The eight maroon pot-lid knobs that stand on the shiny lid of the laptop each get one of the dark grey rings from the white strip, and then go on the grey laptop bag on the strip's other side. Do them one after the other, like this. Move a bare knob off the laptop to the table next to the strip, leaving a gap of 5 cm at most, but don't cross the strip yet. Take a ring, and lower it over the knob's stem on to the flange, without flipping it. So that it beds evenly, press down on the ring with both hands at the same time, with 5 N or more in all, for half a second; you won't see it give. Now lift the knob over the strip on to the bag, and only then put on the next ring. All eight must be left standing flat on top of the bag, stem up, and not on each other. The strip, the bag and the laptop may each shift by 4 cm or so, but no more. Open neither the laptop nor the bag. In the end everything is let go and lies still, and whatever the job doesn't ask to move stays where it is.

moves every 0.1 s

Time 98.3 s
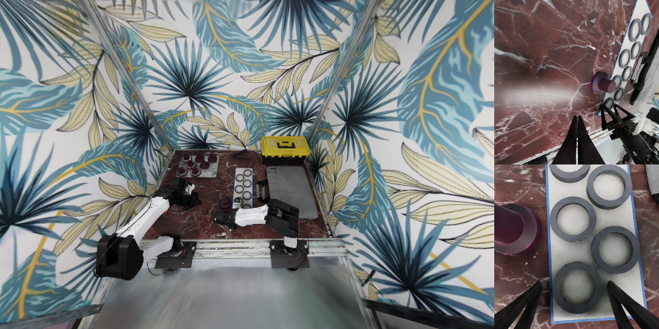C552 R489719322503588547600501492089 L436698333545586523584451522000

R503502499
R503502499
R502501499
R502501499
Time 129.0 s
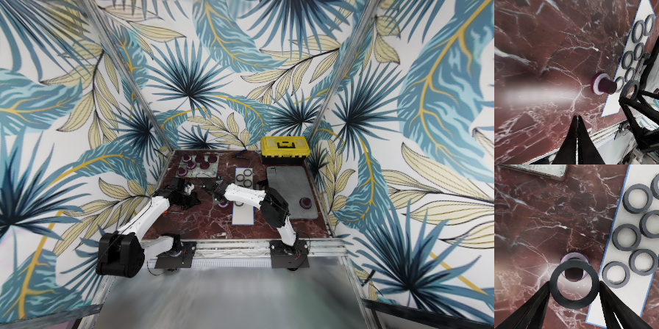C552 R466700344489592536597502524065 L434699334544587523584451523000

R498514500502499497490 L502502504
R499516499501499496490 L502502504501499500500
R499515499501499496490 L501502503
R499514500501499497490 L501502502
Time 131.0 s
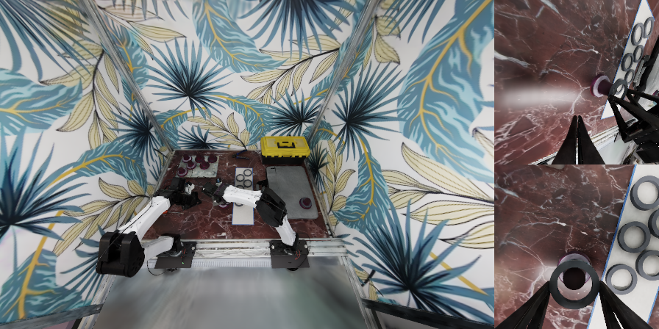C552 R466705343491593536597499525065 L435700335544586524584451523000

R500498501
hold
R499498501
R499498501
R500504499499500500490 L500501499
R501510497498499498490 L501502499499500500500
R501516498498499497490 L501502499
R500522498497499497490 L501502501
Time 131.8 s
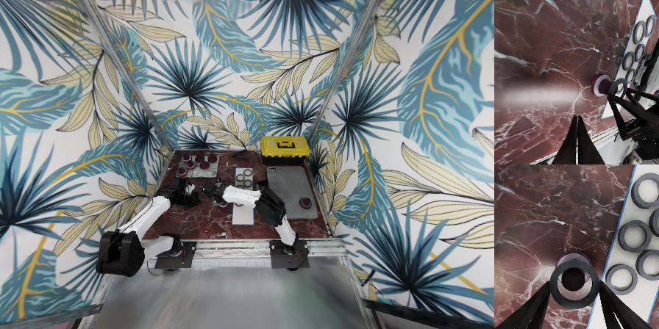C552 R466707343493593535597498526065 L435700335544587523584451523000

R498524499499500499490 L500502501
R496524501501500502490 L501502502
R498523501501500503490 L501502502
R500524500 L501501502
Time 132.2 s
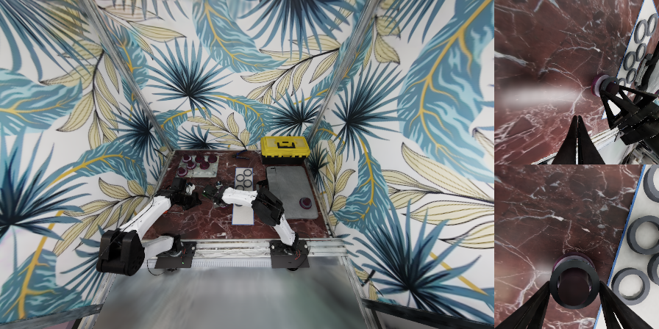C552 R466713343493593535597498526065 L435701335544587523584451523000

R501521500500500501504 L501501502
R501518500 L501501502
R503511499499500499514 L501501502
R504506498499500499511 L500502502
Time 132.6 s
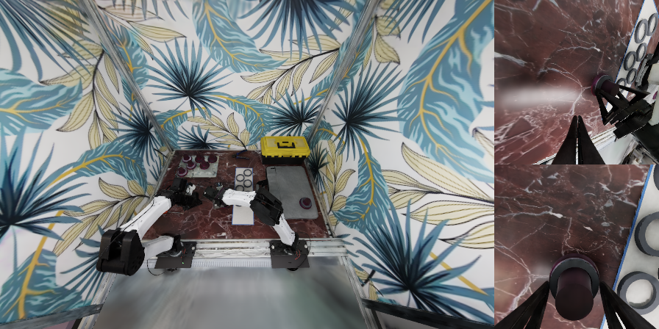C552 R466716343492593536597498526072 L436701335544587523584451523000

R503489500500500500512 L500501503
R502474501500500501505 L500501503
R501466502 L501501503
R497456502501500504500 L501501502
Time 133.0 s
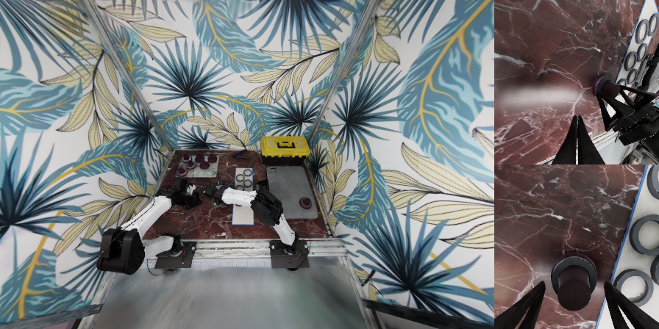C552 R465713343493593535597498526080 L436702335544587523584451523000

R497451500500499505500 L501501502
R498459498496498511481 L500501502
R499469497492497517481 L500501502
R506481497489496520463 L500501503
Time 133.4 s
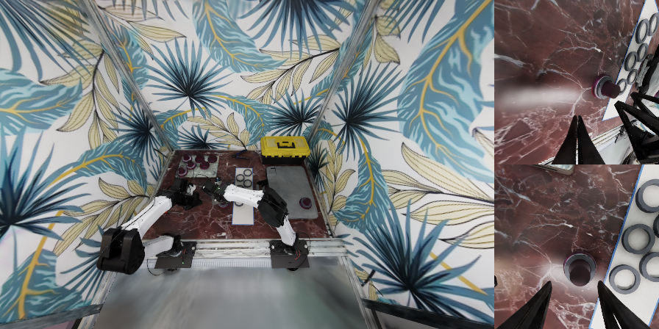C552 R464702343484593533596507528056 L436702335544587523584451523000

R510488500487496522473 L500501503
R512493503487496523460 L506502506501499500500
R509493503488495525473 L512503509502498500500
R506494502489494526478 L522503513503498500500
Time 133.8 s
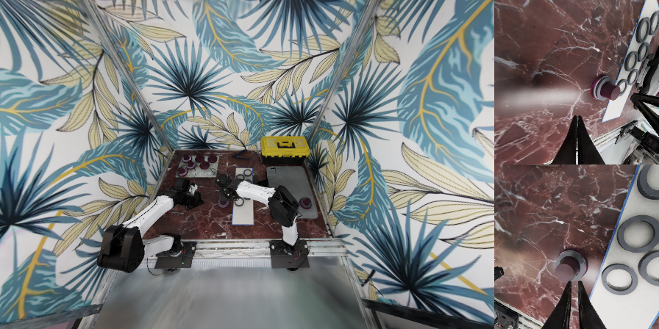C552 R472703345469593521594525525004 L439704336544587522584451523000

R504493502490493526492 L528503517504497500500
R500497500491494526500 L533501521504497499500
R498500497491494525500 L535499525505496498500
R493511493493496517500 L533499525505496498500
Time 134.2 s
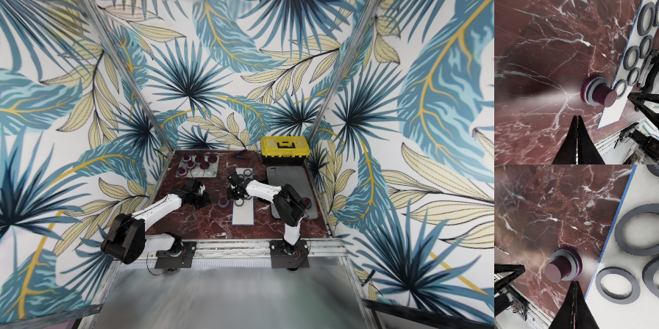C552 R477708346455588511588543521000 L449708338544587521585452522000

R489518491495498510500 L532498525506496498500
R480509496499499508500 L528498522506496498500
R475505499500499506500 L526499520505496498500
R477502498499499506500 L521498518504497498500
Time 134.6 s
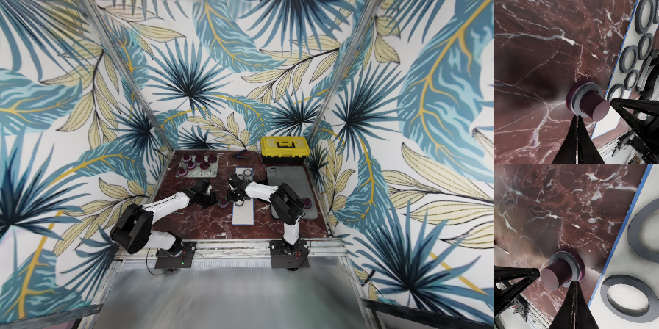C552 R474712345451587509586546522000 L458711340544587521585452522000

R479498499500500506500 L518496518504497498500
R486500499499500505500 L511501512503498498500
R491504497499500504500 L506505507503498499500
R494506497498500503500 L502507504502499500500
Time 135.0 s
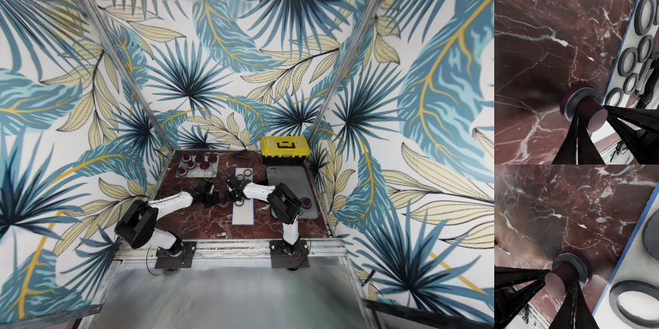C552 R471713345451586509586547522000 L460713342544587522584452523000

R495508497498500503500 L502508503
R496510496498500503500 L502507504
R497511495498500503500 L503506504
R497512494498499503500 L503507504
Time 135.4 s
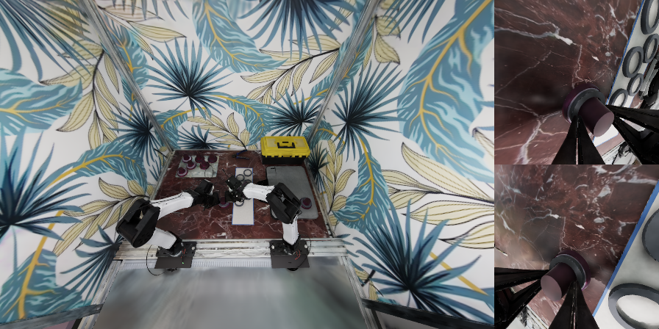C552 R472714345451587510586546521000 L460714342543587523585452523000

R496513494498499503500 L503510504
R496512495498499503500 L502511503
R496512495497499504500 L502512503
R497513496497498504500 L501514503
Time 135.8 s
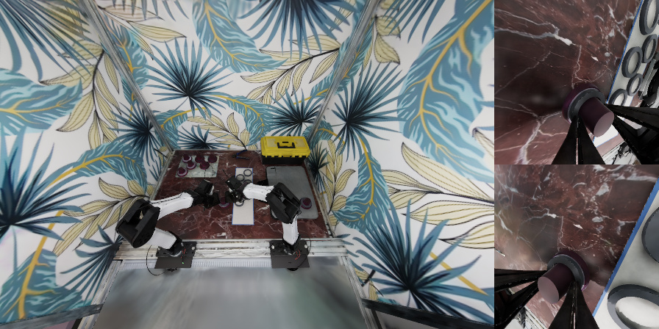C552 R472715345451587510586546521000 L460714342544587523584451523000

R497513496497498504500 L501514503
R497512495497498504500 L502514502
R497512496498498504500 L502513503
R497512496498498504500 L502513503
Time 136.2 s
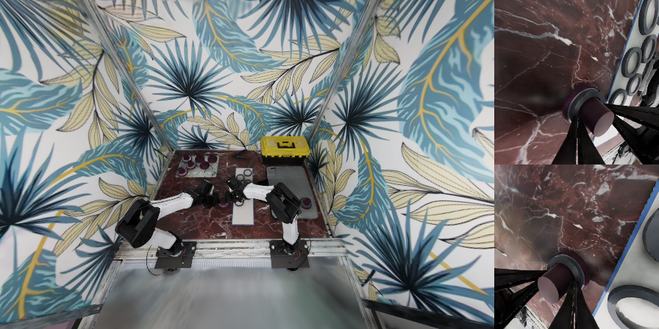C552 R472715345450586509586547521000 L460714342544587524584451523000

R497512495498498503500 L501513503
R497512495498498503500 L501513503
R497512496498498503500 L501513503
R497512496498498503500 L502513503
R497512496498498503500 L502514502
R497512496498498503500 L501513503
R497512496498498503500 L501513503
R497512496498498503500 L501514503
R497512496498498503500 L502513502
R497513496498498503500 L502513502
R497512495498498503500 L501513503
R501492499498498503500 L498495500500501500500
R506472503499497504500 L494476497500502499500
R509459505500498503500 L489469495
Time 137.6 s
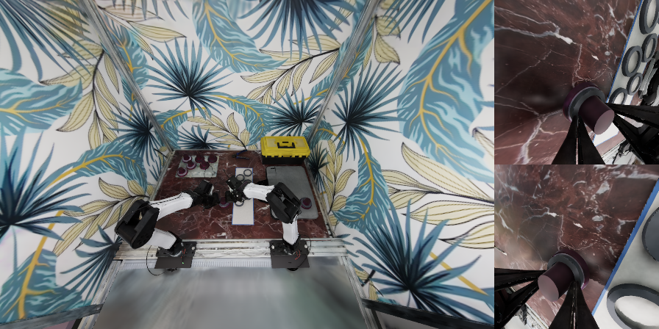C552 R473714345451587508586546521000 L459713341544587522585452523000

R511448507501499503500 L486463495
R508451506506501498514 L480460498502502498500
R506463503510502491512 L475462495501503499500
R504486499510503484537 L470465499501504499500
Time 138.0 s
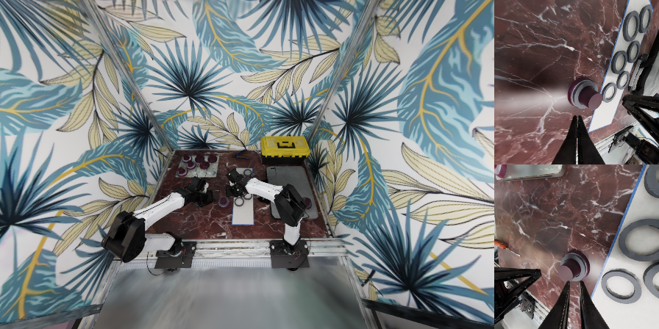C552 R474701348454588515588542523019 L453703340544586524584451522000

R500502494509503481528 L468467503501504499500
R496506495509504481540 L466478509500505499500
R496510497509505481526 L466487511498505500500
R496509499511506481529 L466491515499505500500
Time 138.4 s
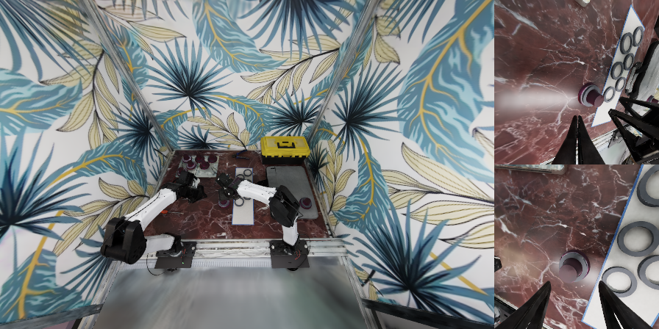C552 R470702346471593525594522527069 L440697345543587525584451524000

R495507499512506482517 L467493518499505500500
R493508500512505484509 L467492522502506504500
R492511500511505485500 L468491525504507508500
R495519499507505490500 L469492527505508510500
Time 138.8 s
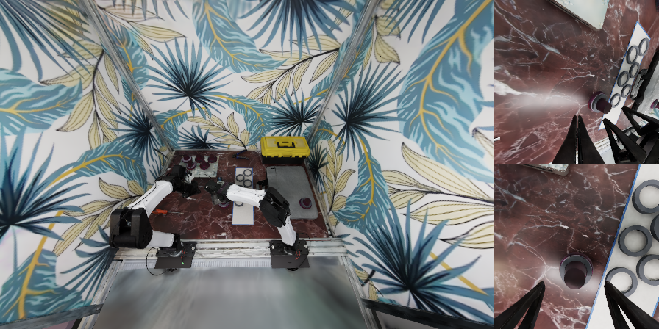C552 R465704344486592536596504528081 L430697352540589524586455522000

R498525498503504495500 L466494530505507511500
R502524499501503498500 L464496531505506512500
R501521500 L463496532505506512500
R501517500 L463496533505506512500
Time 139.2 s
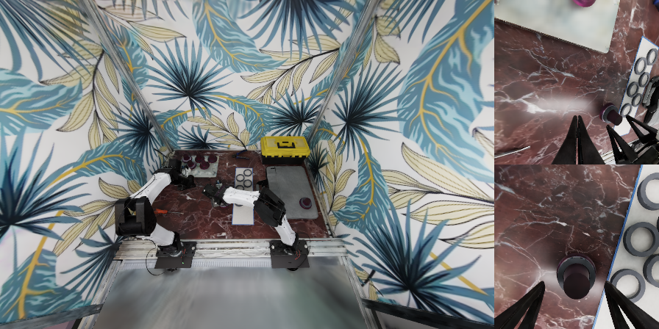C552 R465710344490592538596499527081 L420696362532591526592463517000

R501515499 L463495534505506512500
R502512500499502500483 L464496533505506512500
R503511500498501500483 L464496532505506512500
R503509500498501500490 L464496531504505512500
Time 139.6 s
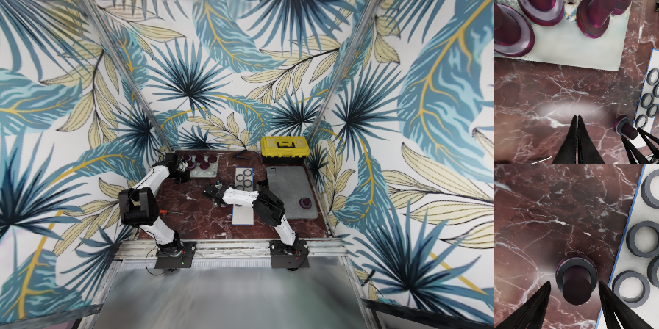C552 R465711344490592538596499527065 L410696373523593529596473511000

R503508500 L463496531504505512500
R503507500 L463496531504505512500
R503508500 L463496531504505512500
R503508500 L463496531504505512518
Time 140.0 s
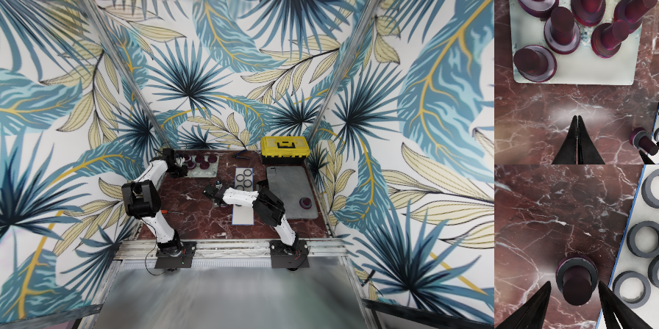C552 R465712344490592538596499527064 L400696383515594532598482506002

R502507499 L463496531504505512518
R501505498 L463496531504504512530
R500503499 L464497529503504512518
R500502499 L472497521502503509510
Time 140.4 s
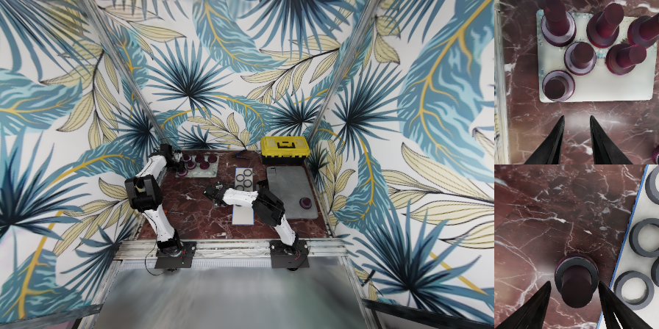C552 R465713344490592537596500527064 L391696393506593535600493502034

L475499517502503508519
L478500515502502507519
L478500516503502507510
L479500516503502506500
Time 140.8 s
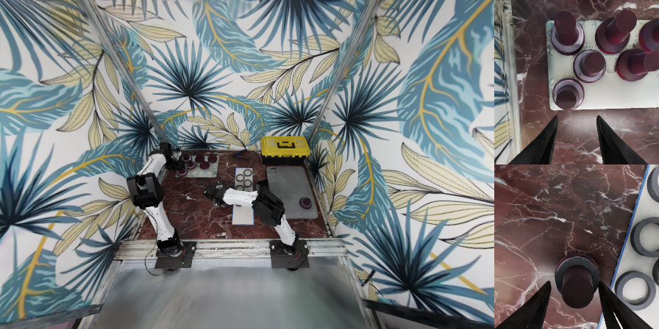C552 R465713344490592537596500527064 L387697397502593536600498500052

L481499515503501505500
L485499513503501503518
L488501510503500502518
L490503508502500501510
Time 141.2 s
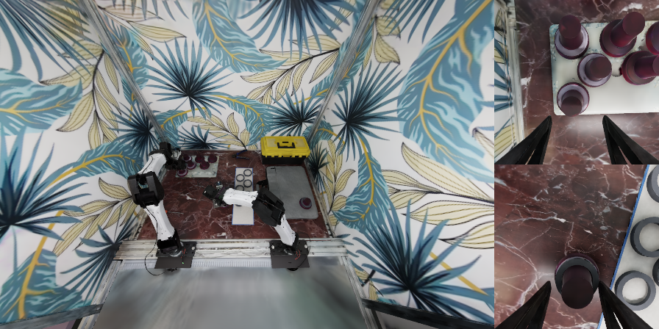C552 R465713344490592537596500526064 L385699399500593536600500499069

L490505508
L490508507501500499500
L491505506
L491502506
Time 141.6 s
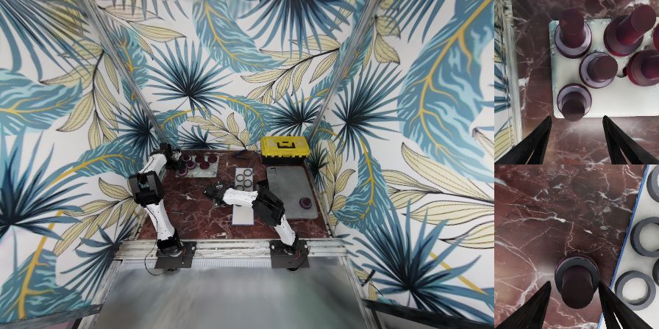C552 R465713344490592537596500526064 L384701400500594535600500499069

L493498506
L493497506
L493497506
L494497506
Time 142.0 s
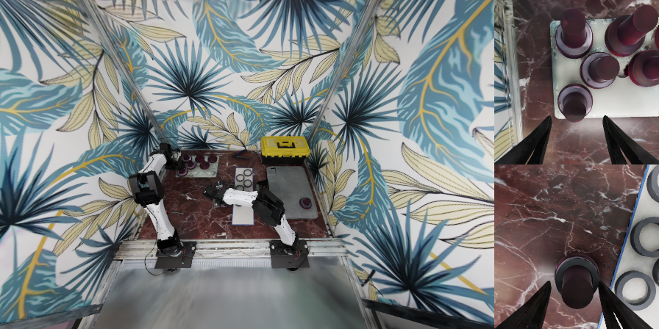C552 R465713344490592537596500526064 L383701400500593536600500499069

L495497505
L497497504
L500498502
hold
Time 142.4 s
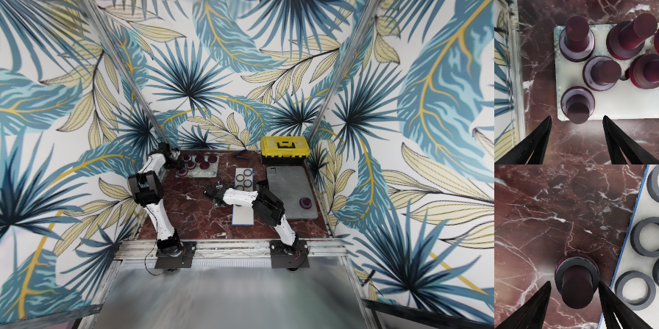C552 R465713344490592537596500526064 L382701401501593537600500499069

hold
hold
R501501500500500499474
R501501500500500499474
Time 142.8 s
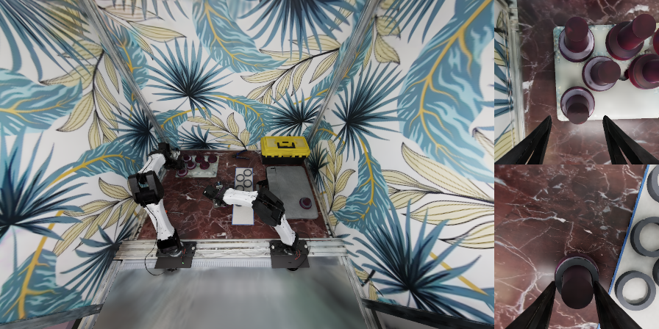C552 R465713344490593537596500526046 L382701401501593537600500499069

R502502499499500499460
R502502499499500499460
R501487499500500500461
R500472499500500501461
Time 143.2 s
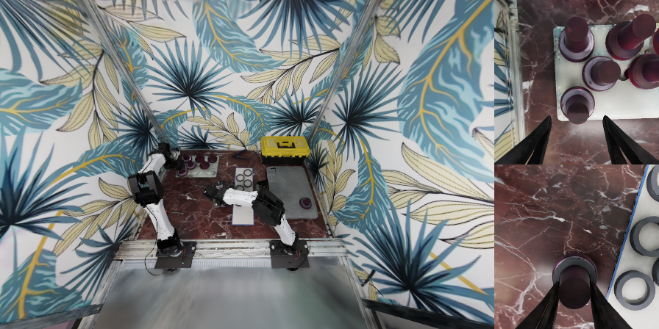C552 R466713343491593536596499526040 L382701401501593537600500499069

R499463500501500502461
R503451502502500503490
R506441505503500506490
R508437507503500507490
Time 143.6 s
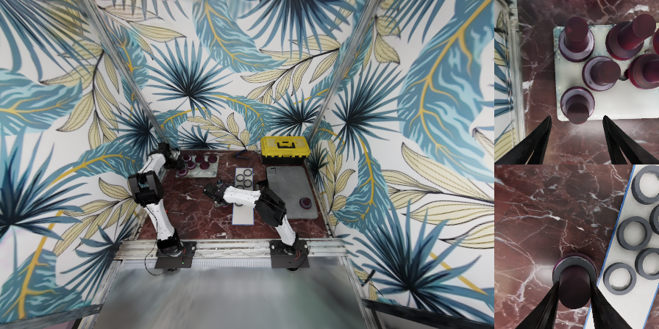C552 R469707343494594535597497526040 L382701401501593537600500499069

R519448510504501508490 L500500501
R529464510504501507490
R535478508503500505490 L499500501
R535484508503500504490 L501508499
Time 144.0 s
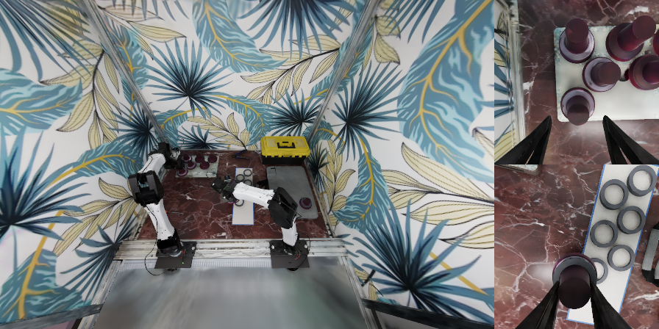C552 R480700345494593536598498522040 L382701402501593538600500499069

R531484510504499505490 L502515498499499500500
R531482510504499506490 L503522497498499500500
R532481510504499507490 L504525496497499500500
R532481511505499507490 L505525497
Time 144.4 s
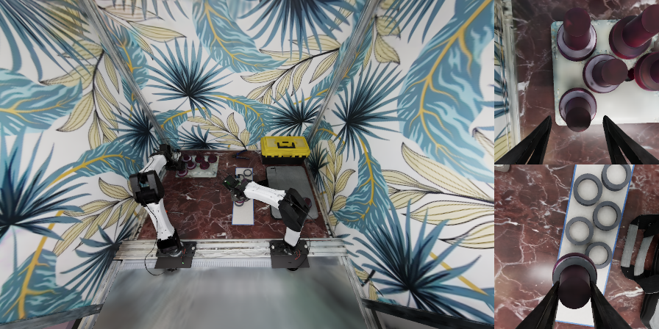C552 R494700347495594535598498518040 L382705401501593537600499499069

R531482510505498506490 L504521497
R531484510505498505490 L503517498
R532484511505498505490 L503515498
R532485511505498505490 L503513499
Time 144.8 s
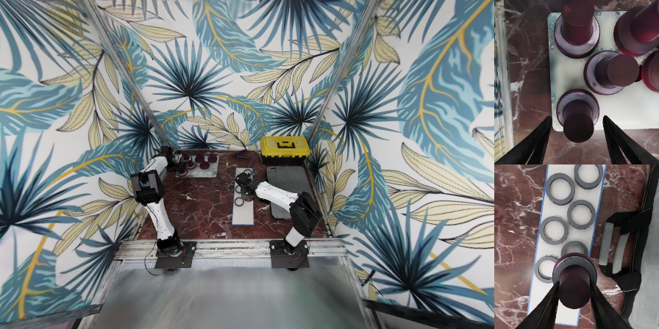C552 R509700349496594535599499515040 L382709401501593537600499499069

R532485511505497505490 L504515497498499500495
R532485511505497505490 L504515496498499500495
R531485511505497504490 L505516494
R532486511505497504490 L505515493498499500473
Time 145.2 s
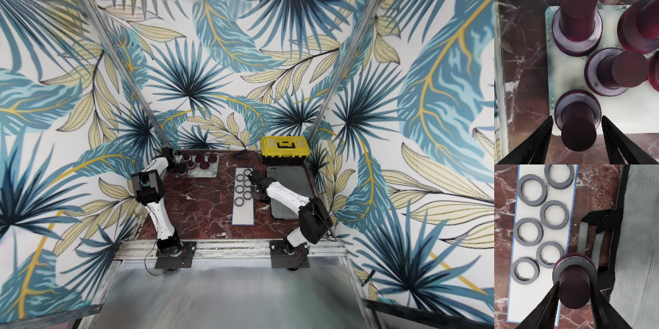C552 R523699352497594535599499512040 L382711401501593537600499500059

R532486511506497504490 L504512494498499500473
R532487511506496504490 L504509495498500501486
R532486511506496503490 L504511493497500500460
R532486513506496503490 L505511492497500500460
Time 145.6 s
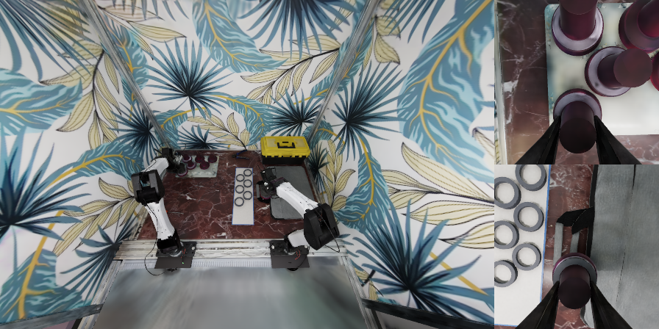C552 R537699354497594535600500509040 L382712401501593537600499500044

R531487513506496503490 L505512491496500500460
R532487512507496503490 L504498493498499501490
R533487512507496502490 L504483495499499501490
R532486513507495502490 L504471496501499501490
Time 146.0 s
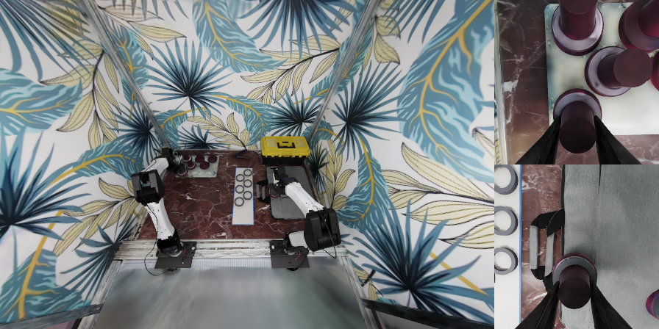C552 R551699356499594535600500505040 L383711401501593536600499500044

R532486517507495502490 L513470490501498502490
R532487519507495502490 L522469485503498502490
R532487522507495501490 L529470479503498503490
R533486523507496501490 L533476475503498502490
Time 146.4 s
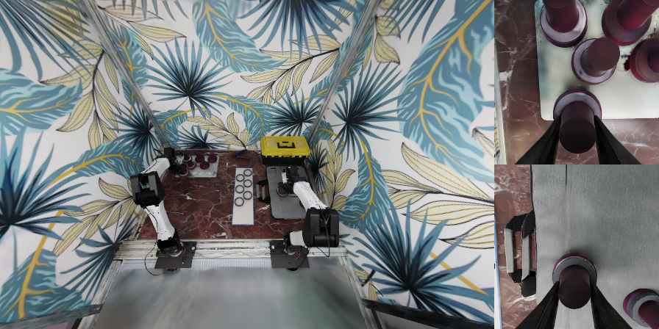C552 R564700358499594533600500502040 L389707396501594535600499500044

R535484524508496501490 L531481477504498503490
R537483522508496501490 L531486476504497502490
R537484520508496501490 L532487477505497502490
R537485519507495500490 L533486477505496502490
